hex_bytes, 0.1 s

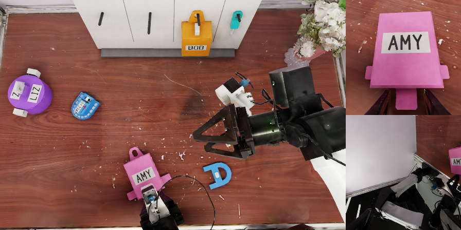R 69 546 85, -94 30 -15, 32 94 -13, 90. L -45 823 -40, -31 72 62, 91 3 42, 45. Camera 859, 1 97 24, 100 -1 0

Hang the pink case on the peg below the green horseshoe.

8008008008008008000EC80D7FA75D8037307FC84D
